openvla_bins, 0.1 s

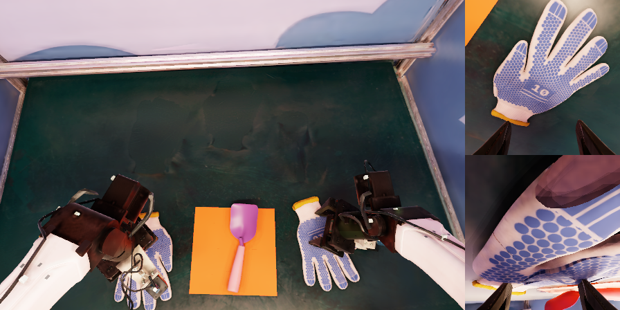R 206 174 732, -47 24 85, -31 86 -42, 71. L -213 204 647, -4 41 91, -70 64 -32, 71. Camera 760, 0 -39 -92

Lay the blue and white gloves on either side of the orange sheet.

128 128 128 128 128 128 187 128 128 128 128 128 128 184
